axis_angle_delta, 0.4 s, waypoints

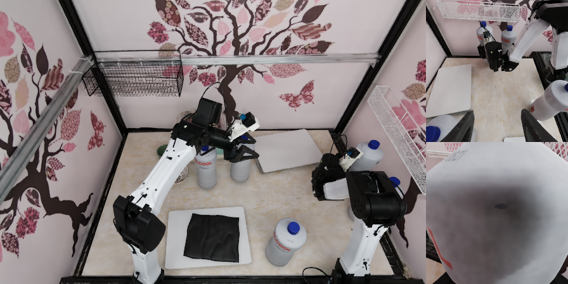R 395 -472 164, 29 -96 -2, -95 -29 6, 77. L 327 -28 364, 2 -91 -42, -100 -3 2, 54. Camera -128 87 918, 66 1 -75, -1 -100 -2

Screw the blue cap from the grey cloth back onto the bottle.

right position: -0.1 -0.1 -1.6; rotation: -0.01 -0.84 -0.54 2.5; gripper: 3.7
left gripper: 5.4
